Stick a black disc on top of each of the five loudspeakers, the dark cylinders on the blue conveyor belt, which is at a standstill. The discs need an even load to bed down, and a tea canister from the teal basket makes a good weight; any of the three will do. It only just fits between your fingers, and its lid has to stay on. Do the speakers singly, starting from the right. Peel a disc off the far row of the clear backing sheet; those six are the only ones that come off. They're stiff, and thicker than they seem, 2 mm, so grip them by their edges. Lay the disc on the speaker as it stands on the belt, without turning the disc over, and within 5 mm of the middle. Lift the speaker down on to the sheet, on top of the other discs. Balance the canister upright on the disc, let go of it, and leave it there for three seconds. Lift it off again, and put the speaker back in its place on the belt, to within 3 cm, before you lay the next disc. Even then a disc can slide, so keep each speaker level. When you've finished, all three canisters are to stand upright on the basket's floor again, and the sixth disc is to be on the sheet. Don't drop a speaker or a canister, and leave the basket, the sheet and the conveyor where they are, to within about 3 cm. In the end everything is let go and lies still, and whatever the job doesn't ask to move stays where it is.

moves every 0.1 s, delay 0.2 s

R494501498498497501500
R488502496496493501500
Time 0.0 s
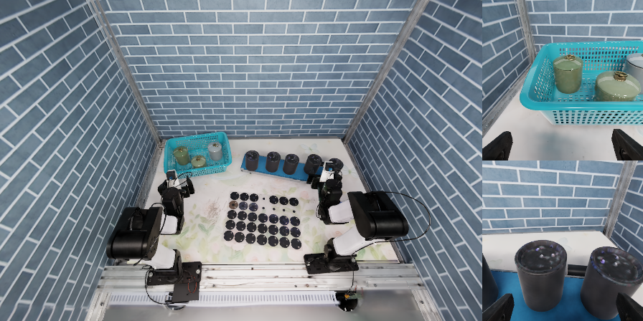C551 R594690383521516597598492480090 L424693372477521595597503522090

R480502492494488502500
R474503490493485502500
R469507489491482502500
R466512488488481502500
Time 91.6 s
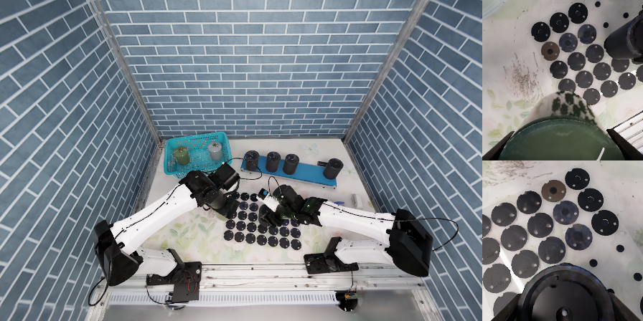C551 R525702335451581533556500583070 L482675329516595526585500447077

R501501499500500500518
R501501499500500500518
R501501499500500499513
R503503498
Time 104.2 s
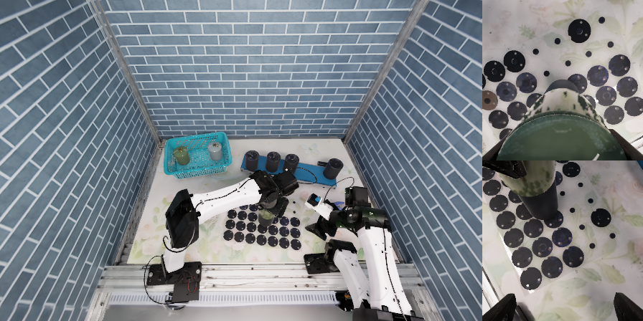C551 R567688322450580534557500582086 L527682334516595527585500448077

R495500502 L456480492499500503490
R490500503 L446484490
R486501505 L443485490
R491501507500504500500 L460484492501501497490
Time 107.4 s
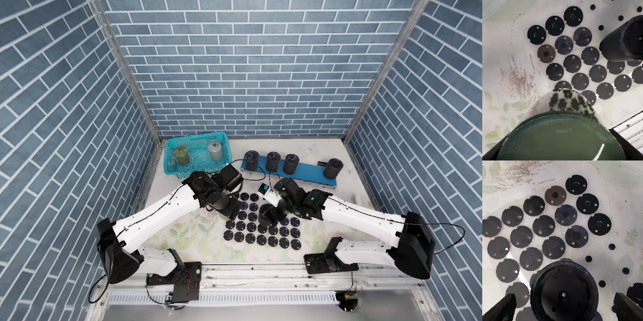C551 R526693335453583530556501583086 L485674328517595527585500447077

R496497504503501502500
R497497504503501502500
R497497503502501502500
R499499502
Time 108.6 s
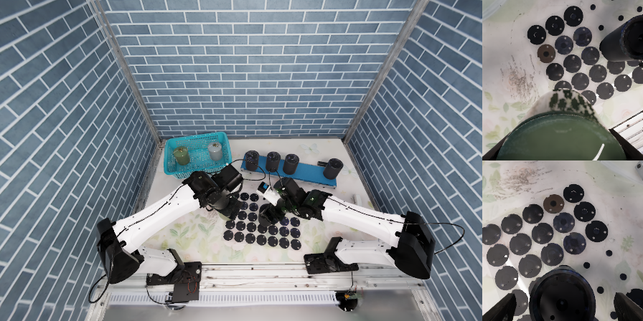C551 R525693336451581533556501583086 L485675328516595527585500447077

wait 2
R501507498
R501515497
R501522497
R499522499
R497516503
R495512504
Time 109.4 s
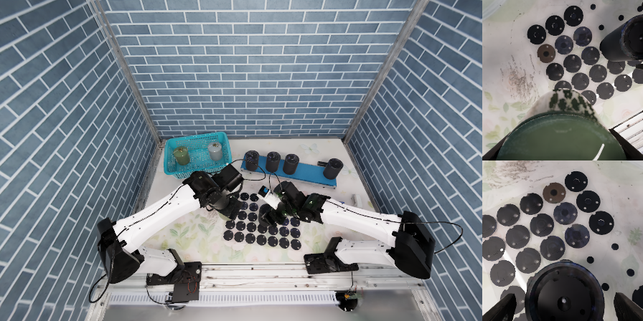C551 R526699335452582532556501583086 L485675328516595527585500447077

R495506504
R496502504
R497501503
R498501502
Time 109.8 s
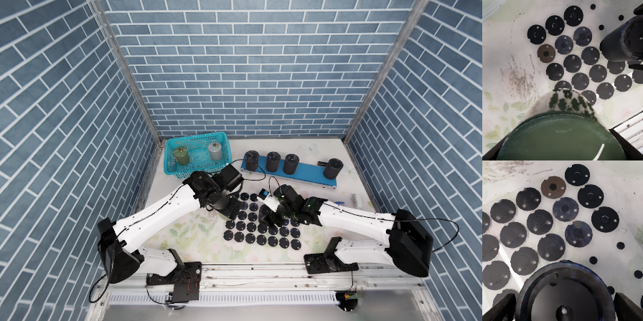C551 R526702335451581533556501583086 L485675328516595527585500447077

R499502501
R500503501
R500502501500500499471
R500501500500500499471
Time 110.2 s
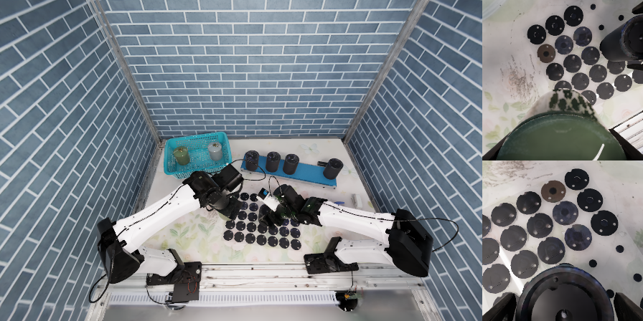C551 R525702335451581533556501583086 L485675328516595527585500447077

R500500500500500500485
R500500500500500500489
R500500500500500500489
R500500500500500500489
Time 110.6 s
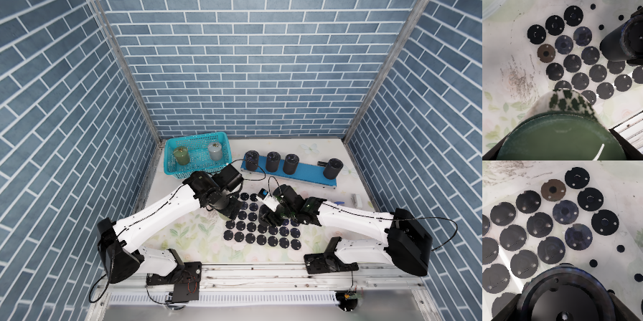C551 R525702335451581533556501583069 L485675328516595527585500447077

R500493501501500501490
R499486501503500503490
R499474501502500502490
R499463501
R499451504501500502490
R499444507502500503490
R511452515502499503490
R525465521501498501490
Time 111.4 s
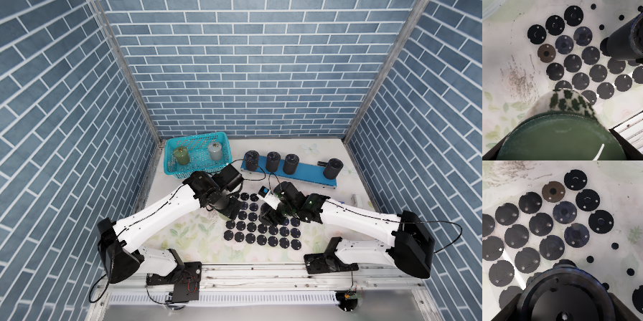C551 R525694336452582532557500582069 L485675328516595527585500447077

R528476520501496500490
R526481518501492501490
R523480518502489503490
R523479521503489505490
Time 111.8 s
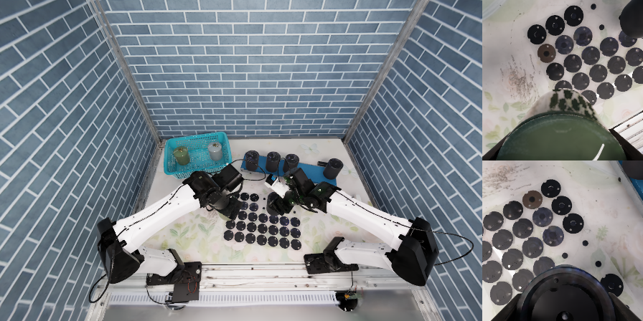C551 R536689343456584533561500580069 L485675328516595527585500447077

R524479524503489505490
R522480524503487505490
R522480524503487505490
R522480523504486505490
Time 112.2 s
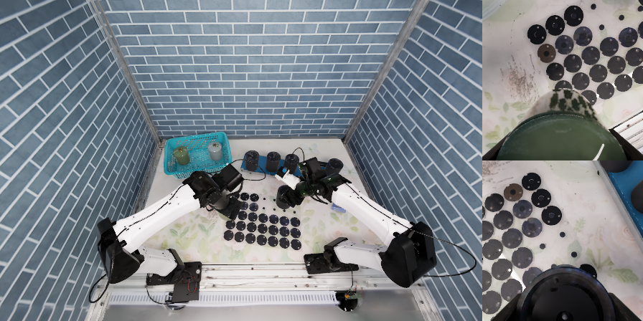C551 R547687352456584531560502580069 L485675328516595527585500447077

R522480523505486505490
R522481522504487505490
R522481523504487505490
R523482523504488506490
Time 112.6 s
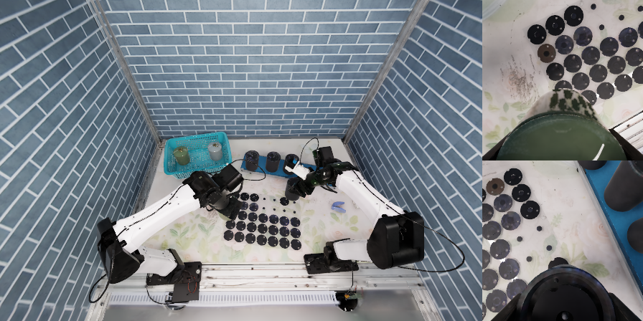C551 R558686362454584529556502583069 L485675328516595527585500447077

R523482522504488506490
R522483523503488506490
R521483523503488506490
R520483524503489506490
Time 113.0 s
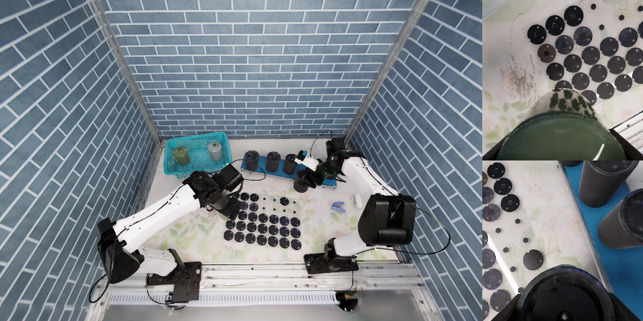C551 R570685371453584528552501585069 L485675328516595527585500447077

R519485525503490506490
R517487526502490507490
R516488527502490507490
R514490529501491507490
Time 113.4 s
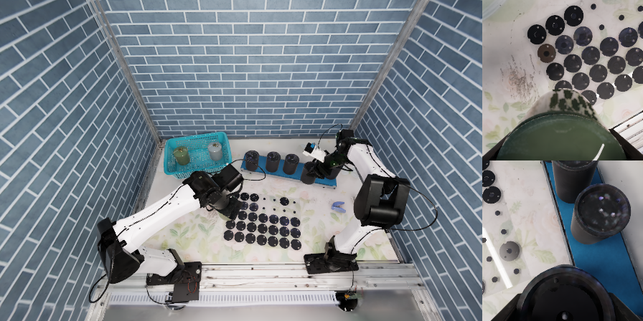C551 R579684382452584526547500588069 L485675328516595527585500447077

R512491529501491507490
R508491526501492507490
R503490515500493508490
R499494507500495508490
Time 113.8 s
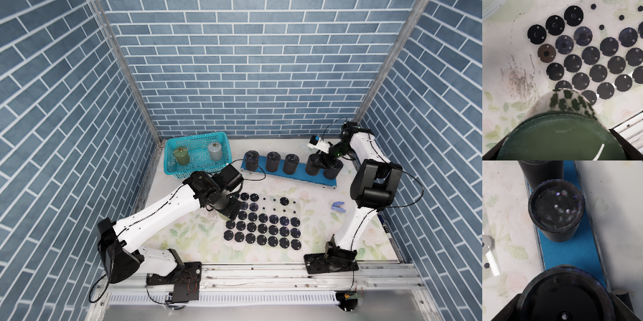C551 R587686396451583524542499591069 L485675328516595527585500447077

R497497503499495508490
R497499504500496508490
R498499505500497508490
R498497504501497508490
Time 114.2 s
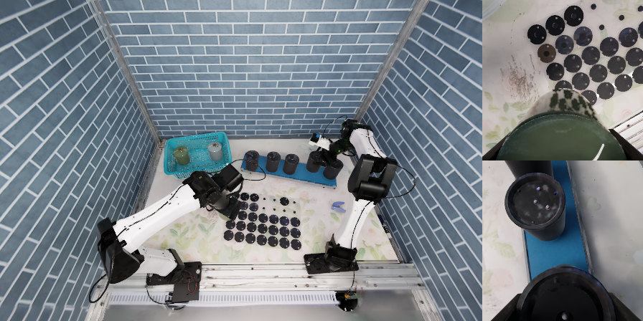C551 R589689400449584522539500592069 L485675328516595527585500447077

R497493503502498507490
R495492502502498507490
R494493501502498507490
R494495500502498507490
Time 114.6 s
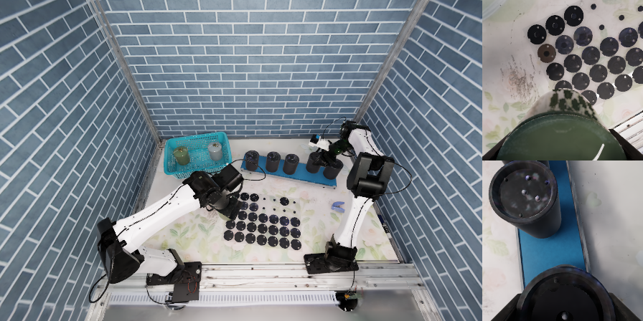C551 R590692401449584520538501592069 L485675328516595527585500447077

R494498500501498507490
R494497499501498508490
R493497497500498508490
R493496496500498508490
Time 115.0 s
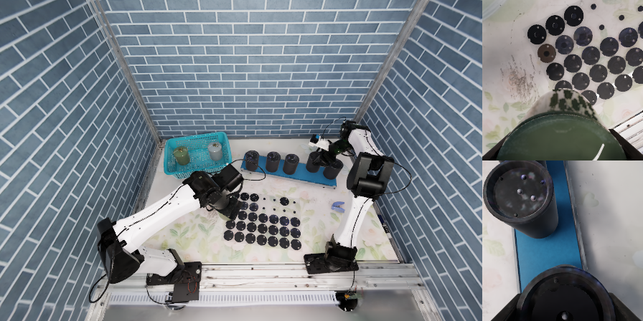C551 R590693402449583521538499593069 L485675328516595527585500447077

R493494496500499508490
R493494495500499508490
R493493495500499508490
R494493496500499507490
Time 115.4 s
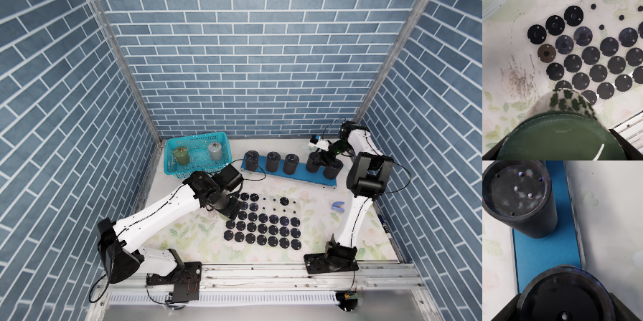C551 R590693402449583521537499593069 L485675328516595527585500447077

R494494496500499505490
R495495497499499504490
R497496497
R498497498
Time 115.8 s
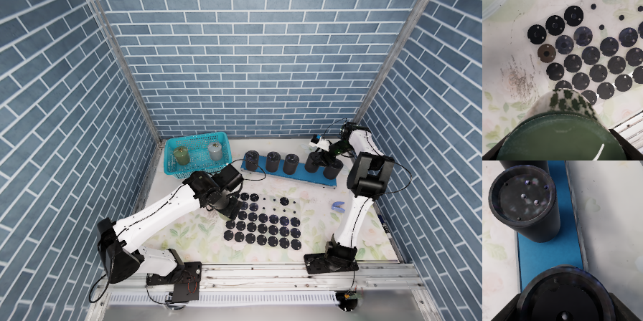C551 R589692401444580521537501593069 L485675328516595527585500447077

R500498500
R501498502
R501498502
R502498502
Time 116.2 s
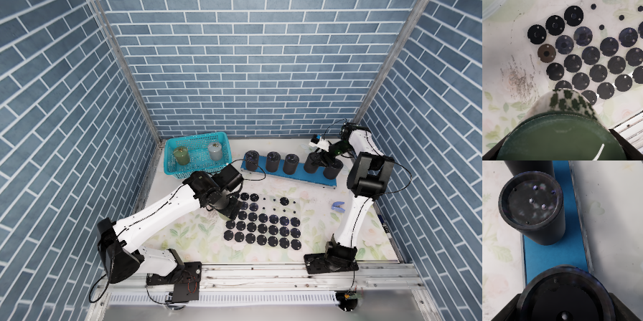C551 R588692400443579520536503593069 L485675328516595527585500447077

R501499502
R501500502
hold
hold
hold
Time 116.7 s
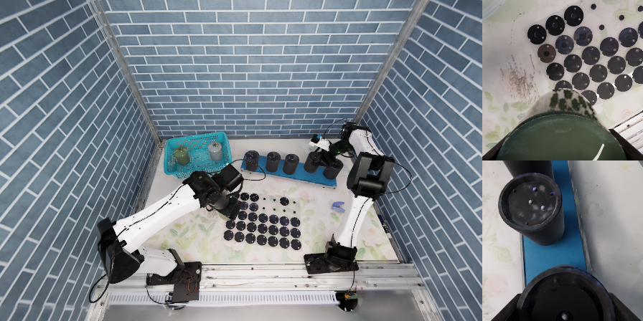C551 R588691401443579521536502593069 L485675328516595527585500447077

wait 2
R501505500
R501508500
R501508500
R501511500
R500514498
R500515498
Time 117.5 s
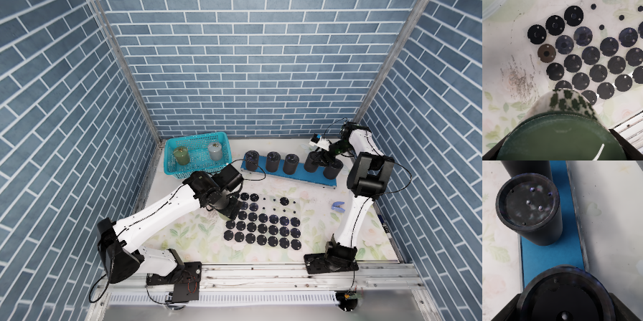C551 R588691402443579521536501593069 L485675328516595527585500447077

R500514498
R500513499
R500511498
R500509498
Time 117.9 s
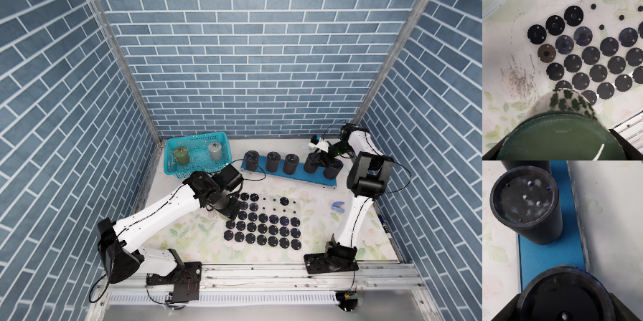C551 R588694401443579521536501593069 L485675328516595527585500447077

R500507498
R500506498
R500506498
R500506497
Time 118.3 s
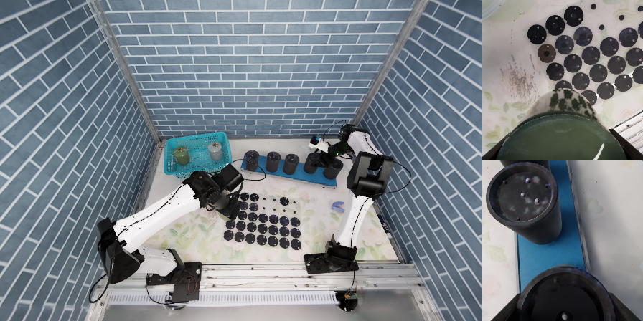C551 R588695401443579521536501593069 L485675328516595527585500447077

R500506498
R500504498
hold
hold
hold
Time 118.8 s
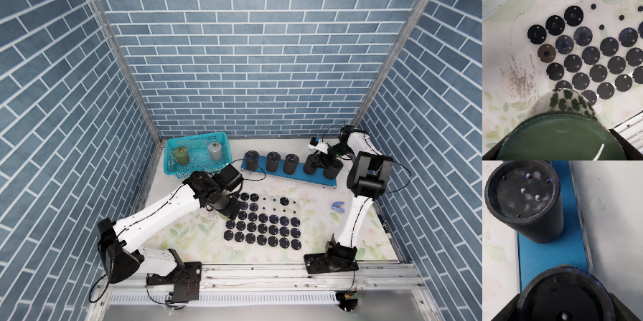C551 R588696401443579520536502593069 L485675328516595527585500447077

R501501500500500499516
R501501500500500499516
R500501500500500499511
hold
hold
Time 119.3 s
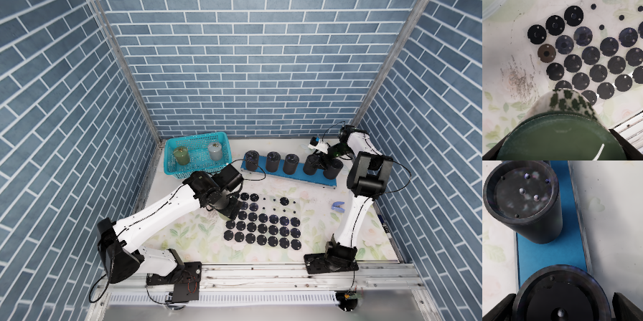C551 R588696401443579521536501593084 L485675328516595527585500447077

hold
R500489498502500499500
R500478497505500499500
R499457496511500497500
R498437495516500496500
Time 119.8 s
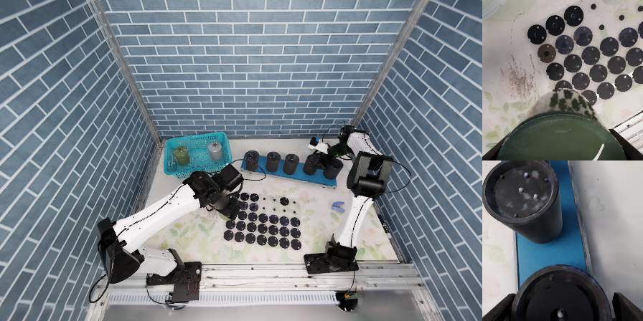C551 R588696401443579521536501593084 L485675328516595527585500447077

R486439491516500496500
R474453486512500498500
R467473483506500500500
R460488485502499502500
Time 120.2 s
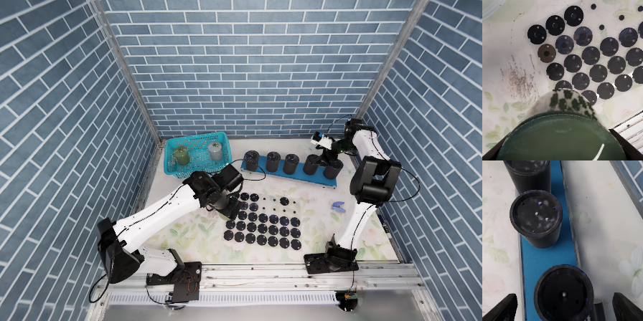C551 R586680398446578533536486592084 L485675328516595527585500447077

R460493487501500503500
R460494486501501503500
R472491492503502502500
R472489493503502502500
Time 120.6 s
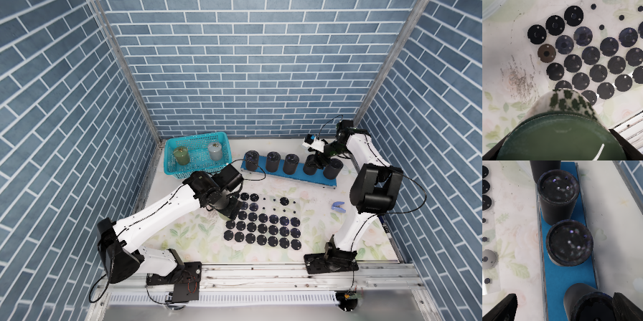C551 R573680391443577528534490594084 L485675328516595527585500447077

R470489493503502502500
R462492488502501503500
R470491491502501502500
R471491492503502502500
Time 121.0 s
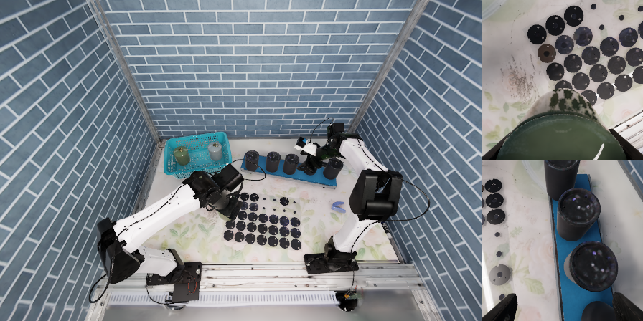C551 R562680386440576527533492594084 L485675328516595527585500447077

R470493493503503502500
R464495489502502502500
R471493493502502502500
R473494495503503502500
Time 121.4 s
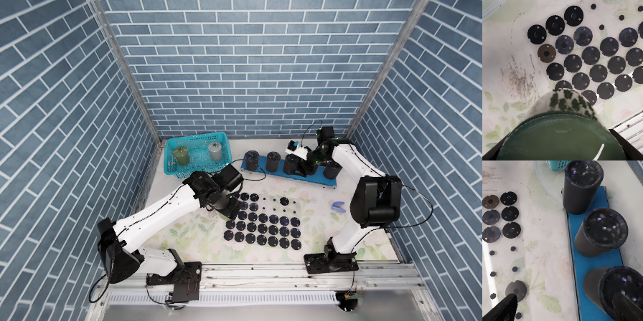C551 R551681380438575524531495595084 L485675328516595527585500447077

R471496494503503502500
R465499490502503503500
R471495495503502502500
R473498497504503503500
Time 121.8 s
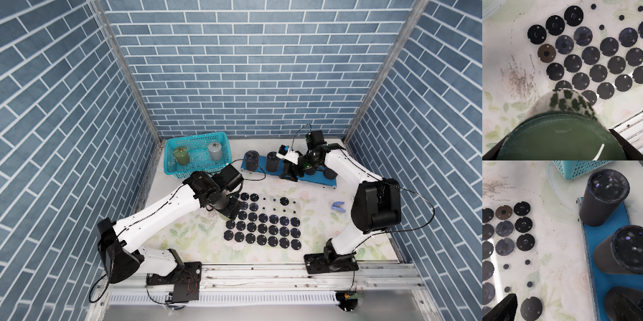C551 R541683375436574522530498595084 L485675328516595527585500447077

R471500497504503503500
R467505493503503503500
R464508493503502503470
R466511497504503504470
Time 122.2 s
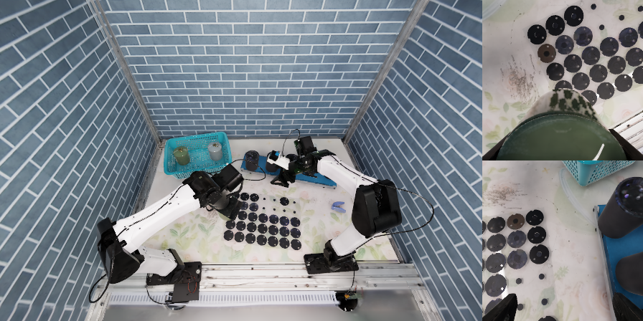C551 R532687370435574519529501596084 L485675328516595527585500447077

R475507502505504504484
R477513504505504504500
R477519506505504504500
R482516507505503503500
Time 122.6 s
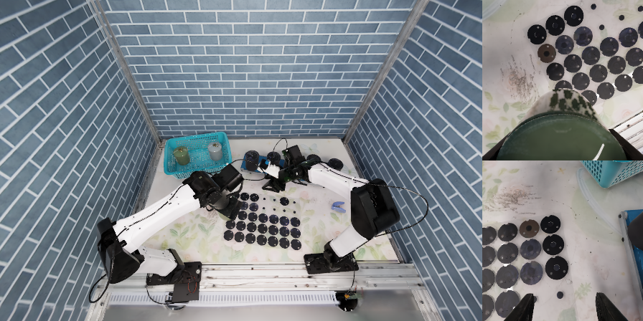C551 R523692365433572518529503596054 L485675328516595527585500447077

R481521506504503502500
R479522507505503503500
R482516507505502503500
R484519507504502502500
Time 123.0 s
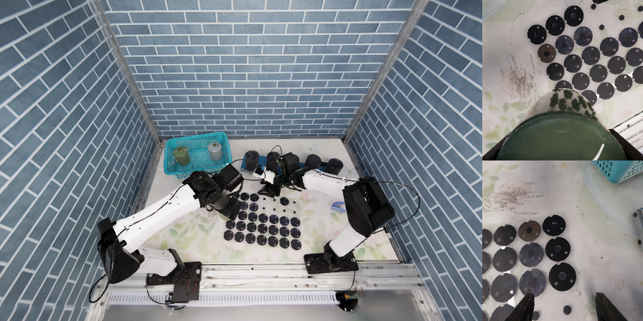C551 R519701363433572517529504596054 L485675328516595527585500447077

R487515510505503503500
R488513510506502503500
R491514508505502502500
R492511509505502502500
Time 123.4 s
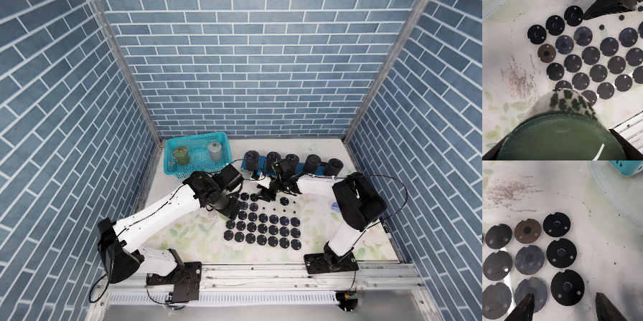C551 R516709362432572517529505596054 L485675328516595527585500447077

R493509510505502502500
R493509509505502502500
R494505508505502502500
R494504508504501501500
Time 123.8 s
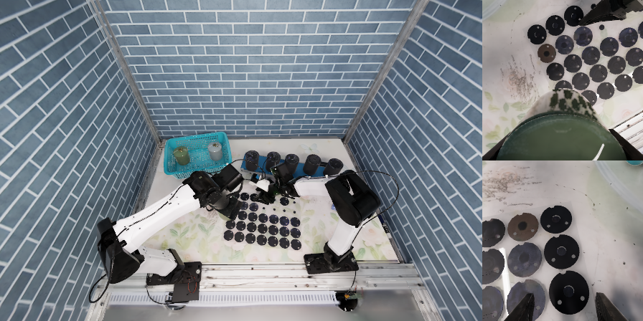C551 R515714362432571517529505595054 L485675328516595527585500447077

R494504508504501501500
R494506508504501501500
R495506507504501501500
R495505506504501501500
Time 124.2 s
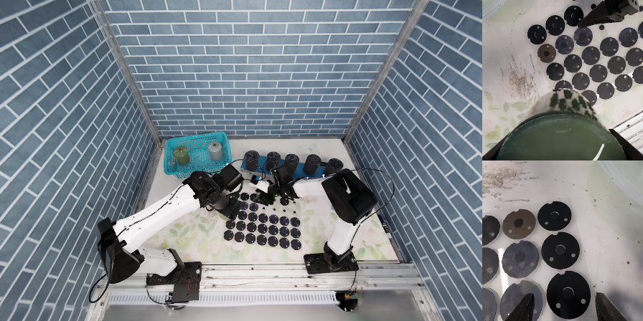C551 R515716362432571518529504595054 L485675328516595527585500447077

R495502506504501501500
R495500507504501501500
R495499506504501501500
R496499506504501501500
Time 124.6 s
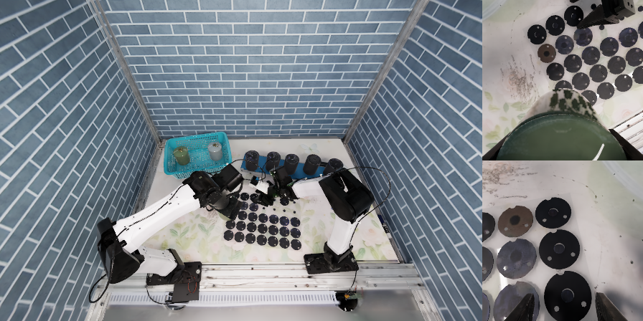C551 R515718362432571518529504595054 L485675328516595527585500447077

R496499505503501501500
R496499505503501500500
R497499505
R498499504
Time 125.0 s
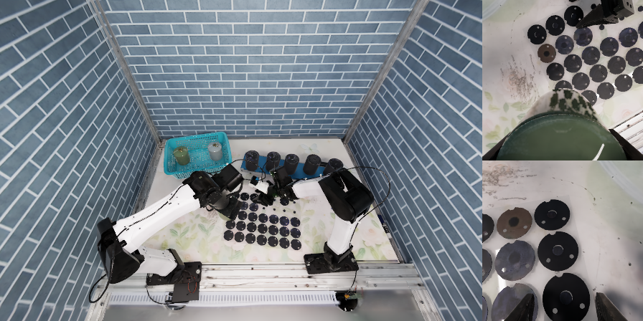C551 R514718363431570519529503596054 L485675328516595527585500447077

R499499504
R499498503
R499498502
R499498501
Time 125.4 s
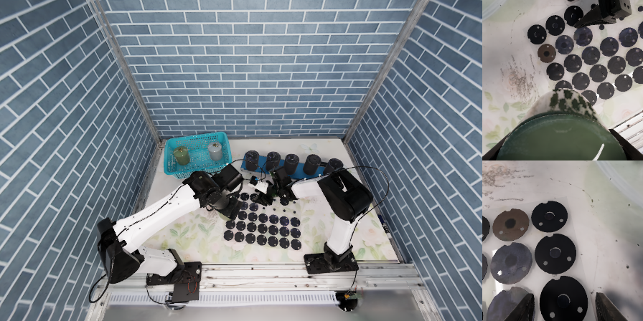C551 R514718364432570521530501595054 L485675328516595527585500447077

R499498501
R499498501
R499498501
R499498501
R499499501
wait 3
R499503499
R499506498
R498507498
R499507499
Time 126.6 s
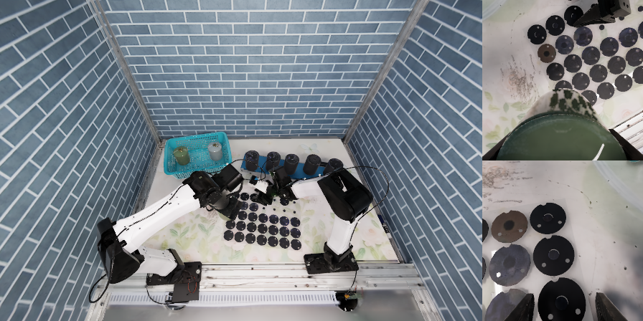C551 R514718364432570521530501595054 L485675328516595527585500447077

R500507499
R501506499
R502505499
R502505498
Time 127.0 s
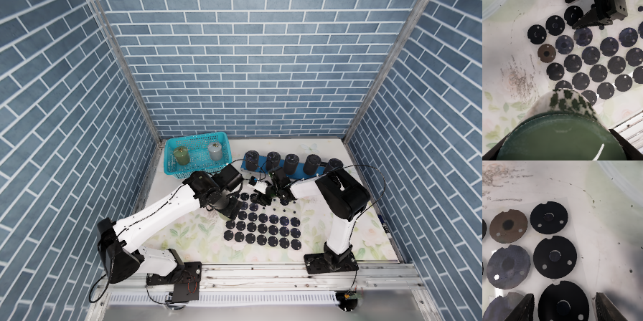C551 R513719364431570521530501595054 L485675328516595527585500447077

R503505497
R503505497
R503505497
R503505497
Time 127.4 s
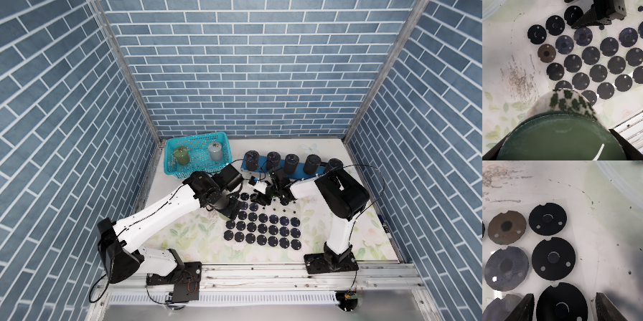C551 R513719364431569521530501595054 L485675328516595527585500447077

R503504497
R502503498
hold
hold
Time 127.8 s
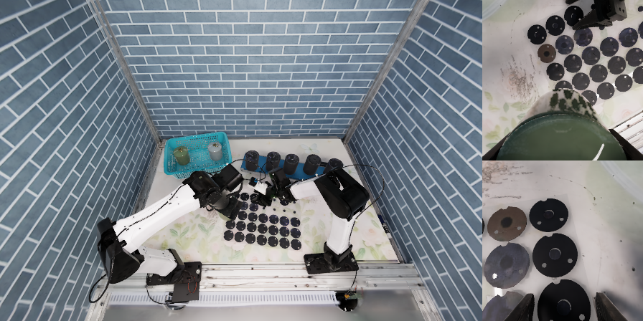C551 R513720364431570521530501595054 L485675328516595527585500447077

hold
R501501499499500500483
R501501500499500500483
R501501499499500500492
